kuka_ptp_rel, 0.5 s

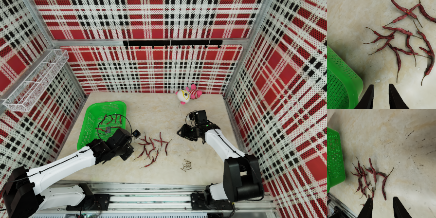R joints 10 81 52 -30 -29 27, 320 -169 123, 36 54 -76, -5 -80 -60, 28. L joints -45 70 46 -35 -10 6, 239 113 121, 49 -23 -84, -68 -70 -21, 21. Camera -127 -70 878, 64 0 -77, 0 -100 0

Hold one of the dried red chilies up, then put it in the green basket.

R: PTP_REL {A1 1.01, A2 4.24, A3 3.04, A4 -4.04, A5 -6.09, A6 0.85}
R: GRIP(26.5)
L: PTP_REL {A1 -8.78, A2 20.30, A3 13.50, A4 -7.95, A5 7.67, A6 2.97}
L: GRIP(19.9)
